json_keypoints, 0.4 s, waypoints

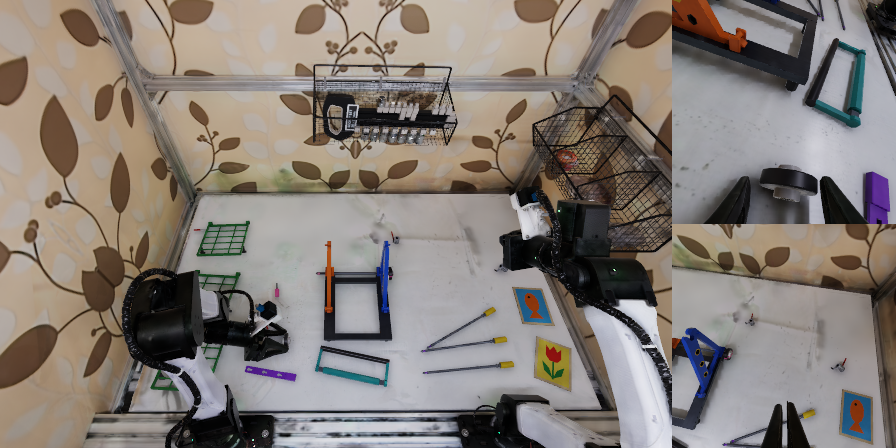R 299 -284 321, 76 14 -64, 18 -98 -1, 2. L 205 204 22, 4 -87 -49, -95 -19 26, 49. Camera -130 63 898, 63 0 -77, 0 -100 0
{"right": {"points": [208.7, -301.2, 397.9, 297.4, -273.2, 321.2, 301.4, -295.2, 321.1]}, "left": {"points": [199.6, 308.4, 80.9, 172.1, 197.3, 31.0, 237.1, 210.4, 13.3]}}

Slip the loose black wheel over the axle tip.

{"right": {"points": [209.6, -301.0, 397.0, 298.3, -273.7, 320.1, 302.2, -295.3, 320.0]}, "left": {"points": [200.7, 308.5, 80.2, 190.6, 201.1, 25.6, 218.1, 206.3, 18.1]}}
